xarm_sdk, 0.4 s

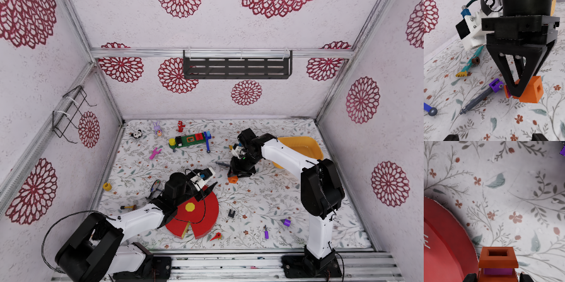R 332 -40 92, -5 45 -89, 10 -88 -46, 32. L 289 62 146, 64 -71 -30, -77 -58 -27, 54. Camera -129 61 885, 64 -1 -77, -1 -100 0
right.set_servo_cartesian([332.5, -39.5, 92.0, -152.9, 0.1, 6.6])
right.set_gripper_position(309)
left.set_servo_cartesian([289.5, 62.0, 145.9, -137.7, -65.9, -92.8])
left.set_gripper_position(522)

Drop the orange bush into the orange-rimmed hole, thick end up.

right.set_servo_cartesian([332.6, -18.6, 130.5, -148.5, 28.4, -20.8])
right.set_gripper_position(192)
left.set_servo_cartesian([284.6, 52.6, 162.3, -129.2, -67.4, -103.5])
left.set_gripper_position(530)
